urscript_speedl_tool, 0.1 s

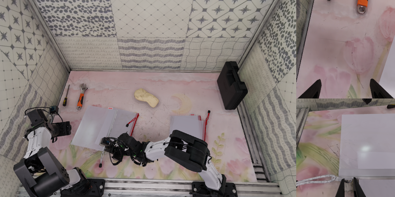R -218 893 297, -86 47 18, 20 -1 98, 11. L -457 858 395, -6 87 49, 99 -1 14, 74. Camera 946, -1 83 56, 100 1 0

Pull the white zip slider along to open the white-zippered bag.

speedl(in_tool([0.068, -0.064, 0.107, 0.06, 0.03, -0.02]), a=5) # right
rq_move(239) # right
speedl(in_tool([-0.006, 0.003, 0.010, 0.00, 0.00, 0.00]), a=5) # left
rq_move(55) # left
